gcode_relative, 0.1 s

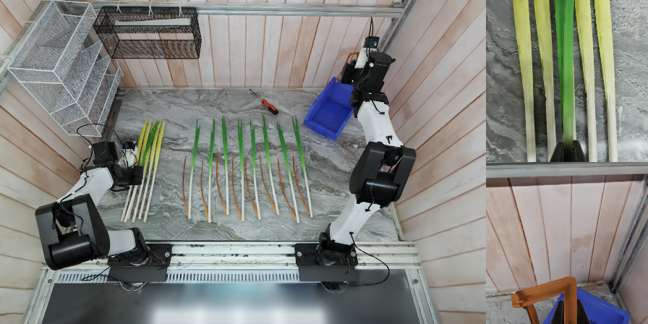R 569 -410 305, 96 -11 -25, -12 -99 -1, 4. L 274 356 44, 43 -6 -90, -4 -100 5, 8. Camera -140 -26 895, 48 -1 -88, 0 -100 1

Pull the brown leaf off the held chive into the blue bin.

T1 G91 G1 X3.0 Y-8.2 Z-0.7 A0.0 B0.6 C-0.8 S2.3
T2 G91 G1 X0.0 Y0.0 Z-3.0 A-0.1 B0.1 C0.2 S6.2
